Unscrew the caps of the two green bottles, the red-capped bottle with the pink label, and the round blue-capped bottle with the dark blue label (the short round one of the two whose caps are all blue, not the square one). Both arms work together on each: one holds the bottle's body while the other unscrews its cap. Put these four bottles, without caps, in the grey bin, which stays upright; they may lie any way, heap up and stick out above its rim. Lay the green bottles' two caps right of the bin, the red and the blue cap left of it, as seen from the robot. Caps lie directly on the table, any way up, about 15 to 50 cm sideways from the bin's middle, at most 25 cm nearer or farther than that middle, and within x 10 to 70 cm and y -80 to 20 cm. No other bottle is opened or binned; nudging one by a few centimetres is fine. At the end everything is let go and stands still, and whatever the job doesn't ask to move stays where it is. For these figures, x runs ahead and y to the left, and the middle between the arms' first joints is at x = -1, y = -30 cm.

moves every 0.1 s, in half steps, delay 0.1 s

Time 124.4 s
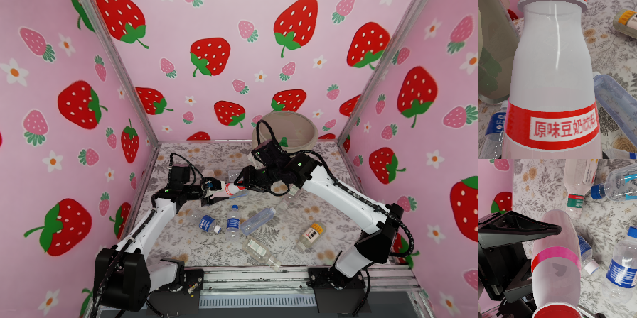C550 R501651344433572518574567511052 L490667348590535525511537408052

L501498502502500499490
R502498499500500500460
R502498499500500500460 L501498502502500499504
R500498500500500500479
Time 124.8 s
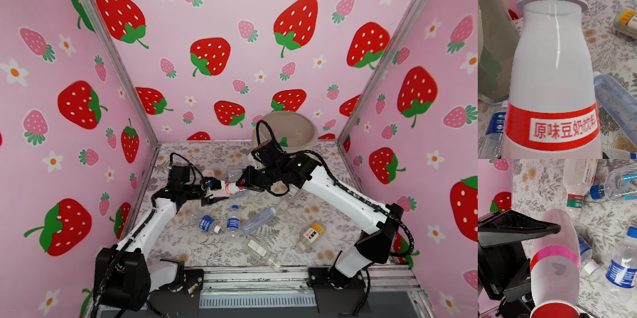C550 R501651344433572518574566511032 L490667348590535525512537408052

R499496498500500500483 L501498502501500502490
R499496498500500500483 L502498499
R499496498500500500483 L501498502502500499504
R500496500533466493490 L501498502
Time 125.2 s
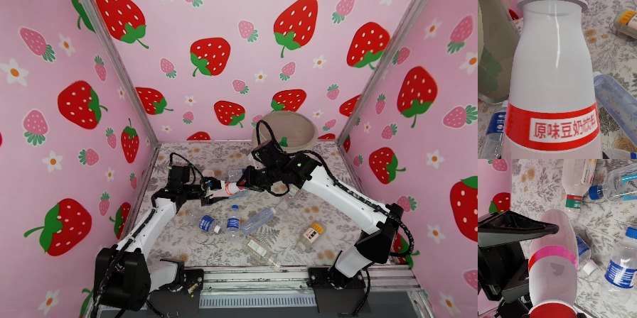C550 R501651344433572519574566511030 L490667348590535526512537408052

R500496500565430484490
R499496498595402476490 L500498500500500500490
R499496498609386473490 L502500499
R499496498617378471490 L502500499500500500504
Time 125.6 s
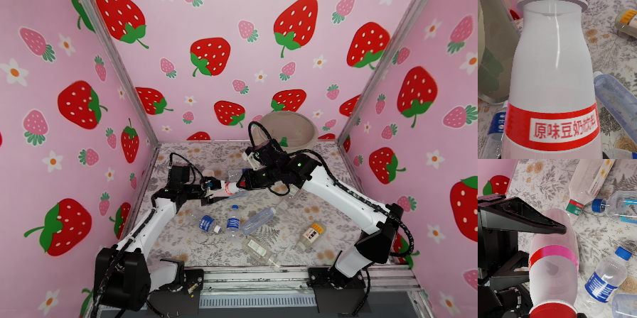C550 R501651345433572519570553548030 L490667349590535526512537408052

R499496498618374470490
R499496498621372470490
R501496497621372470490 L500500500500500500490
R499496498621372470490
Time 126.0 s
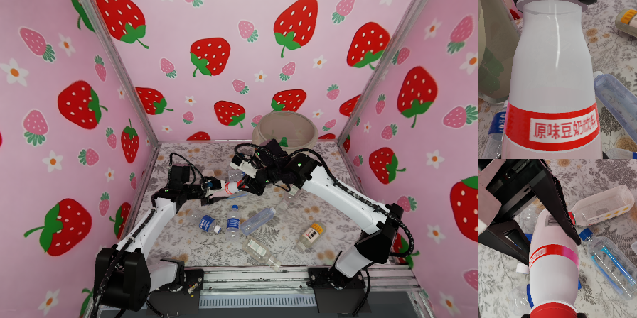C550 R501651345432571518529504596030 L490667349590535526512538408052

R500498496618372470490 L500500500500500500504
R499498494618372470490 L502498496
R498498492618370470490 L504496495501502497490
R505492488586404477490 L506496494
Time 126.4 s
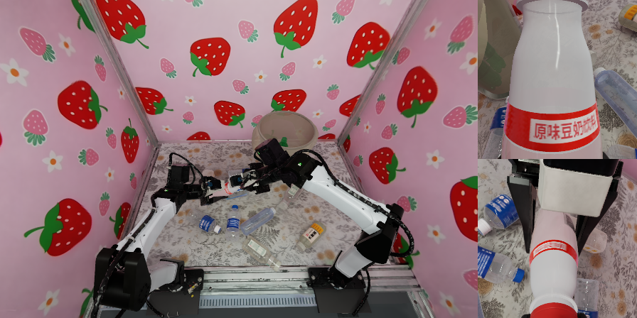C550 R501650347432572518470451582030 L489667349589536528513538408053

R512484489552438487490 L504496495501504497504
R522474485526466492490 L504496495
R531464482511480496490 L504496495499502498490
R530468483504488500490
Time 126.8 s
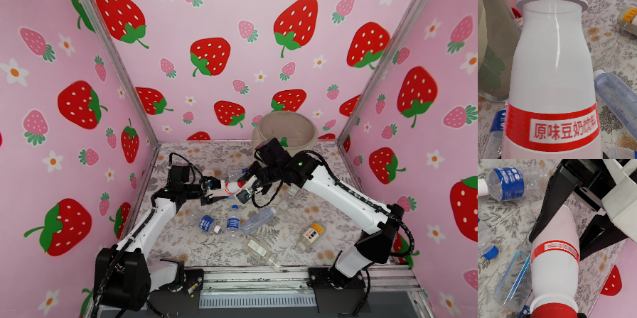C550 R502649346433572516443436551030 L490666349590535526512538408053

R523474484503492501490 L497502499498498501504
R518478487 L496504500
R515484489 L496504500499498503490
R515486489 L496504500
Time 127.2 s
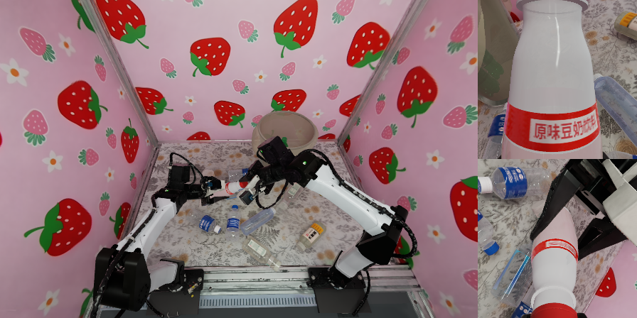C550 R503647345433572516442435548030 L491666348590534526512538408053

R513486490 L496506500
R511486491 L496504500499498503504
R508488493 L496504500
R502492496 L497504502499498503490
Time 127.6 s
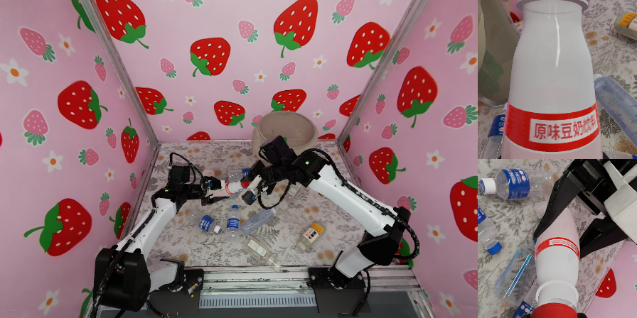C550 R504646344432572515441435548030 L491666348590534526512537408052

R502498499 L498504501
L498504501501498502504
R499504503
R499504503
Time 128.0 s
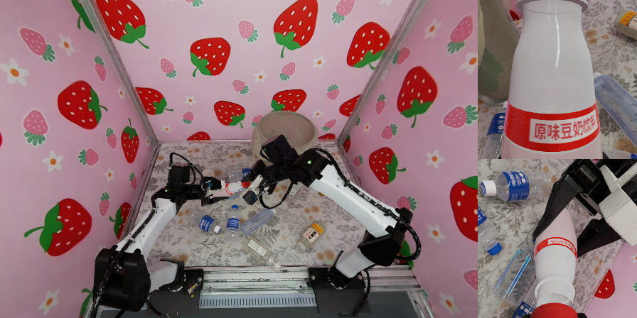C550 R505645344432572515441435548030 L490666348590535526512537408052

L500504500500500500490
L500504500
L500502500500500500504
hold
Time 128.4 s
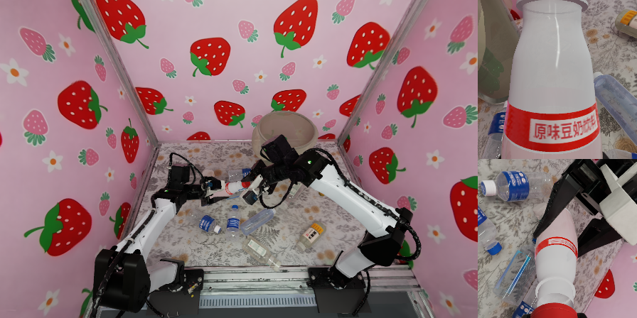C550 R505645344432572515441435548030 L490666348590535526512537408052

L500504500500500500490
hold
L501502502500500500504
hold
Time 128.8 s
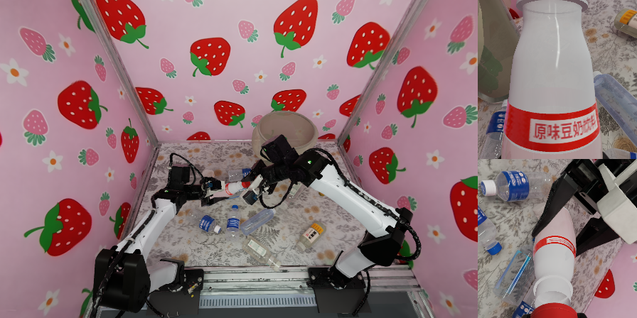C550 R505645344432572515441435548030 L490667348590535526512537408052

hold
L499498503500500500490
hold
L501498502500500500504
